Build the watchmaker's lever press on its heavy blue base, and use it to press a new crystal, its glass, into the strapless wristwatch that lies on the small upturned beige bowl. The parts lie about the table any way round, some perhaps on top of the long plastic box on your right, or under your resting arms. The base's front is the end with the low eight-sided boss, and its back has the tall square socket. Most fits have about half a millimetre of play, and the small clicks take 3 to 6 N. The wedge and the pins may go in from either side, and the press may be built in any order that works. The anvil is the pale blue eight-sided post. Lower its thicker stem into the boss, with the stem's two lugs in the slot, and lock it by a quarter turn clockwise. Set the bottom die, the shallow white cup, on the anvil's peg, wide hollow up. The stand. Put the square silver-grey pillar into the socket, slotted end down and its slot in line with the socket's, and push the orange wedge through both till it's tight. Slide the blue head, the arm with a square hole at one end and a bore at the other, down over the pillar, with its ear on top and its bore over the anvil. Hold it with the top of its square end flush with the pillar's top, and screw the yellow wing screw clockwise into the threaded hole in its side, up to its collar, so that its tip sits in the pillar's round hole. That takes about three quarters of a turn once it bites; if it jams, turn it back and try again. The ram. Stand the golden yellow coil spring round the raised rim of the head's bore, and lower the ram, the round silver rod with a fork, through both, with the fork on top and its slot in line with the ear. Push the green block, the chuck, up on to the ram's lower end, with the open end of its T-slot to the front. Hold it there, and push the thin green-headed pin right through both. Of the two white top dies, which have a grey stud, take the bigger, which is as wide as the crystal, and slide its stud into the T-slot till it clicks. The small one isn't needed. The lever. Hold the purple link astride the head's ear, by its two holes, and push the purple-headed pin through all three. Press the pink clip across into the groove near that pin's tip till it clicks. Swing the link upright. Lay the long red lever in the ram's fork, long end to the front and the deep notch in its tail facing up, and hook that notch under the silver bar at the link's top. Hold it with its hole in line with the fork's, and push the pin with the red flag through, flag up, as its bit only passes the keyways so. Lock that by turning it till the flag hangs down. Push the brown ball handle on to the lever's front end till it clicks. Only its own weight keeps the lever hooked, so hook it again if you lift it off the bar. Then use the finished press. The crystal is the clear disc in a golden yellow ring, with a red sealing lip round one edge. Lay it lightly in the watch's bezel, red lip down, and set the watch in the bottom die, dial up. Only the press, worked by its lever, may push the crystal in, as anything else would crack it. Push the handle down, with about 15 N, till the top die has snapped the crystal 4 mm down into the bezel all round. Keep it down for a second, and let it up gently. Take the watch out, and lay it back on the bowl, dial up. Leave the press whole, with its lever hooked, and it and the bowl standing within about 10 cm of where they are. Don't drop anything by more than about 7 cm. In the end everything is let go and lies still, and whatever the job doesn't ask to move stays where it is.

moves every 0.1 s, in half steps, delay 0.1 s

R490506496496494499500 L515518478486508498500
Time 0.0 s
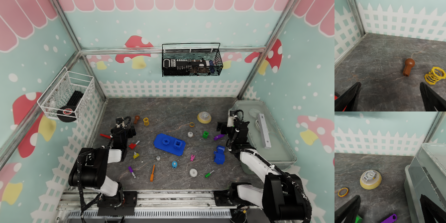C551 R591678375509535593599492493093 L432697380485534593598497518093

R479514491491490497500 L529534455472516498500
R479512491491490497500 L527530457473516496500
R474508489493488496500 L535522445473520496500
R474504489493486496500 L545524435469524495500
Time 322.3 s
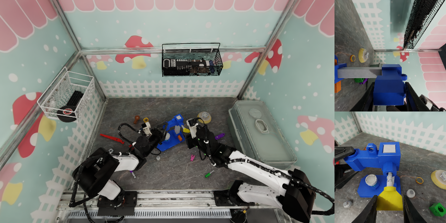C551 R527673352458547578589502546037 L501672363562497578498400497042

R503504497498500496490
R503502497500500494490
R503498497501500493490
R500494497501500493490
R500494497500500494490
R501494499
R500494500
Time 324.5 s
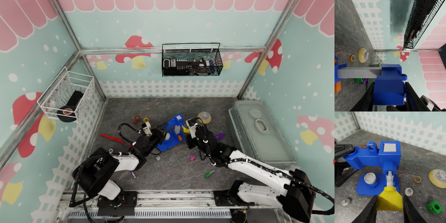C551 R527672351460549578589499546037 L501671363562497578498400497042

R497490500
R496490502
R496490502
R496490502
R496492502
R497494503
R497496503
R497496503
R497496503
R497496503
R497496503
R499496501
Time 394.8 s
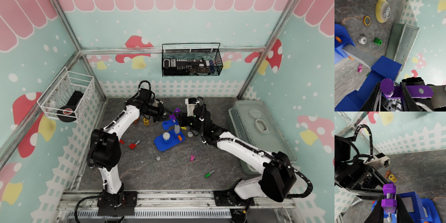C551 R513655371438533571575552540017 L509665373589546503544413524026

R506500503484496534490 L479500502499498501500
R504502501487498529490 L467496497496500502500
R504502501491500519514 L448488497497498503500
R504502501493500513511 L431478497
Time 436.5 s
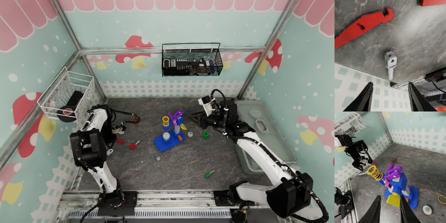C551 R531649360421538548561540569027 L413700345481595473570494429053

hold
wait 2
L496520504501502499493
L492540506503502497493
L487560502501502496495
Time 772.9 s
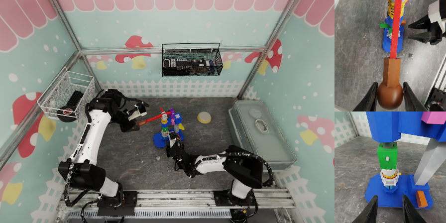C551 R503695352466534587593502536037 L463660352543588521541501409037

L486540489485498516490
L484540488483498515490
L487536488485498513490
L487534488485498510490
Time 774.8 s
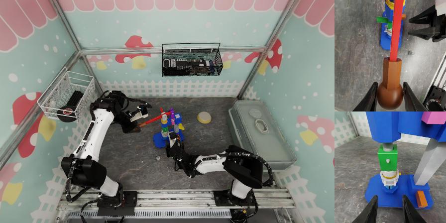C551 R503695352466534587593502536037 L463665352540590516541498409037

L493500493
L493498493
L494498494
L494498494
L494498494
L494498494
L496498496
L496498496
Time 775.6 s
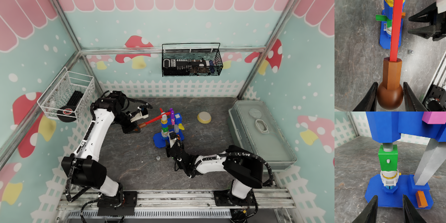C551 R503695352465534587593502536037 L463666352539591515541498409037

L496498496
L496498496
L496498496
L496498496
L496498496
L497498497
L497496497
L499496499
L500496500
L501496501
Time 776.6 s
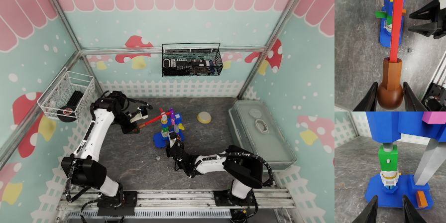C551 R503695352465534587593502536037 L462666351537592514541498409037

L504494501
L506494503
L507494504503502494490
L509494505503502494490
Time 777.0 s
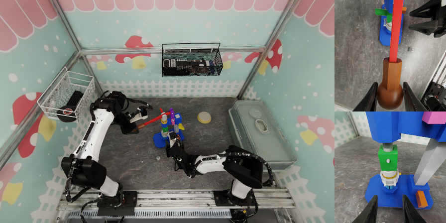C551 R503695352465534587593502536037 L461666351535592514542498409037

L509494505503502494490
L514492508504504493490
L514492508505504491490
L514492508504504493490
L513494510506502494490
L512494511507502496490
L509494511507502496490
L507496510506500497490
L507496507506500497490
L509494508506500497490
L510494510507500496490
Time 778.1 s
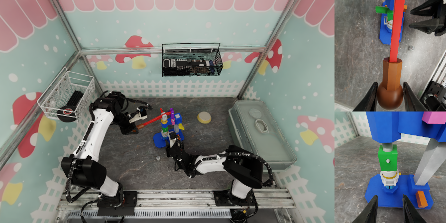C551 R503695352465534587593502536037 L460666350535593514543497410037

L512494508507500496490
L513494510507502496490
L514494508507502496490
L513496507507502496490
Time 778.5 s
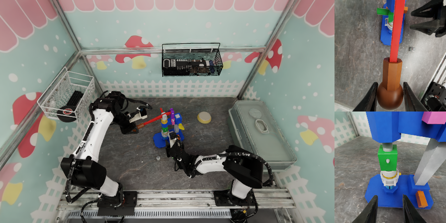C551 R503695352466534587593502536037 L461666351535592515543498410037

L511496505506502497490
L509498505
L507498504
L507498504
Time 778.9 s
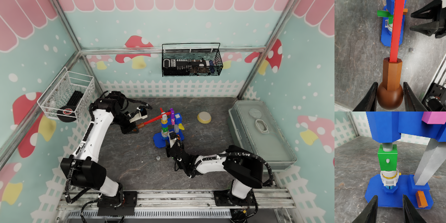C551 R503695352466534587593502536037 L461666351536592516542499409037

L507498504
L506498503
L504498501
L504498501
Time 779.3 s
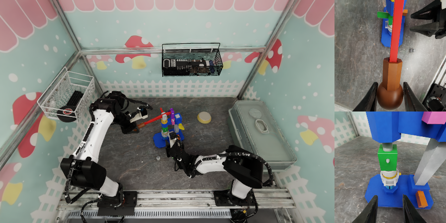C551 R503695352466534587593502536037 L462666352536592517542500409037

L504498501
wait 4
L506498506503500497490
L513496510503502494490
L516494510504502493490
L517494511505502491490
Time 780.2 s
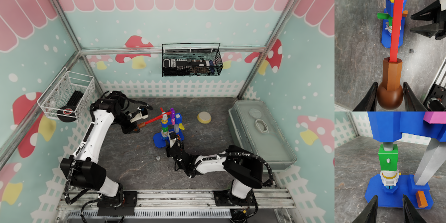C551 R503695352466534587593502536037 L462665352537591517541501409037

L517492511505504491490
L520492511505504489490
L519492509504504490490
L517492511504504490490
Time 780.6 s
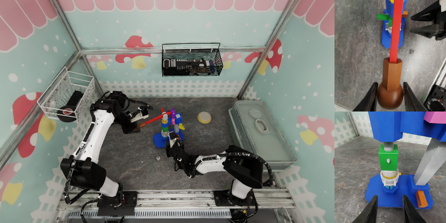C551 R503695352466534587593502536037 L463665352537591518541501409037

L517492511504504490490
L517492511504504490490
L516492510505504491490
L516492510504504493490
L510496507503502494490
L503498503500500497490
hold
L500500500
L497500500500500500490
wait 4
L504506501499500499490
L510510504498502496490
L514512505
L514514505
L517516505497504494490
L520520505496506496490
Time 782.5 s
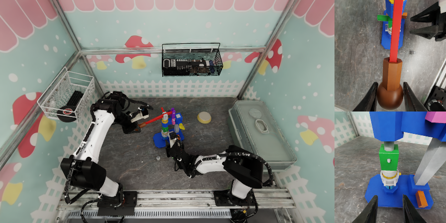C551 R503695352466534587593502536037 L463666352538591518541501409037

L523522505494506494490
L520520505494506494490
L518522504493504496490
L518520504494504497490
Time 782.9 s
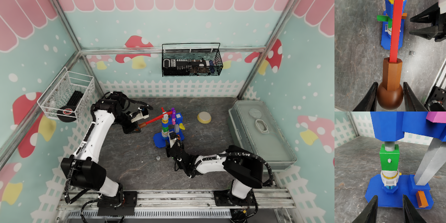C551 R503695352466534587593502536037 L464666352539591517541500409037

L517520502494504497490
L517520502494504497490
L517520502494504497490
L517520502494506497490
L517520502494506497490
L517520502494504497490
L517520502494504497490
L517520502494504497490
L517520502494504497490
L517518502494506497490
L517518502494506497490
L517518502494504497490
L517518502494504497490
L517518502494504497490
L517518502494506497490
L517518502494506497490
L516518504494504497490
L517518502494504497490
L526512508498506493490
L536504515502508486490
L533506512501508487490
L530508512501508490490
L529508511501508490490
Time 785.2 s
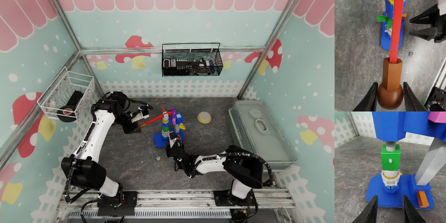C551 R503695352466534587593502536037 L464666353540590517541499409037

L527508509501508490490
L527508509501508490490
L527508509500508492490
L527506509500508492490
L527506509500506492490
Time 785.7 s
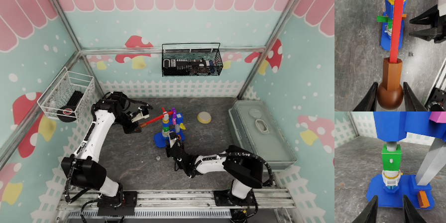C551 R503695352466534587593502536037 L464666353540590517541499409037

L527506509500506492490
L526506508500506492490
L526506508500508492490
L526506508500508492490
L526506508500508492490
L524506509500506492490
L526506508500506492490
L526506508501506493490
L524506509501508493490
L524506509501508493490
L524506509501506493490
R499486501503486503500 L514504505504508493490
R497474500509472505500 L504498504508508491490
R510456490513456510463 L504498504511508486490
R524436484517448514463 L507496504512508481490
R532426481522442518482 L511492505515508478490
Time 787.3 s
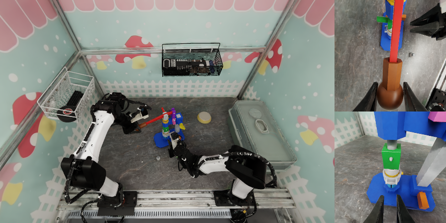C551 R506695351456533584589503546009 L464667353543589518541499409037

R532428481524438518500 L513490507515508478490
R537446493524438515500 L514490505516508477490
R538460503523438514500 L511490505515508476490
R536472518523442514500 L513490504514508477490
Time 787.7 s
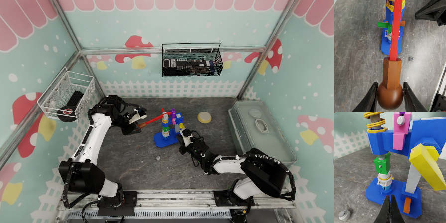C551 R516688353438523575578505563000 L464667353551584521541499409037

R530480523523442511500 L513490504514508477490
R516490512519448507500 L513490504514508483490
R510492518516452507500 L511490503512508484490
R508482532519458509500 L510490501511506486490
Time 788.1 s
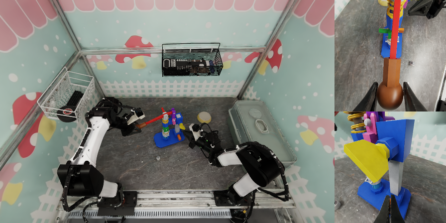C551 R526689361425517564565505575000 L464667353558578525540499408037

R515486548519462509500 L507494501511506486490
R511496546516468507500 L508494500511506483490
R498496537513472504500 L508494500511506483490
R489494520511478503500 L508494500511506486490
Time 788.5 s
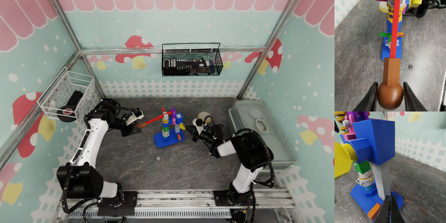C551 R529689370417511555556504583000 L465666353563573527540499408037

R485494510509484503500 L508492500511506486490
R485500507504490501500 L508494500511506483490
R479502508503494500500 L508492500512506481490
R475500506 L508492500512506481490
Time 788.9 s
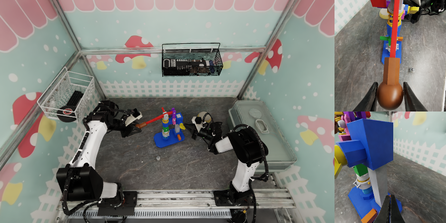C551 R528689373414508551551502586000 L465666354568567529540499408037

R480500503 L507494498511506486490
R482502502 L507494498510506487490
R485504505 L507494498510506487490
R482504505 L507494498510504487490
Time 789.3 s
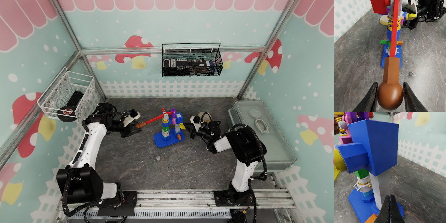C551 R525689373413507549549501587000 L465666354573561531540499408037

R485506505500498500500 L506494497508504491490
R490506504 L506494497508504488490
R496506504 L506496497510504487490
R496502504 L506500494507504487490
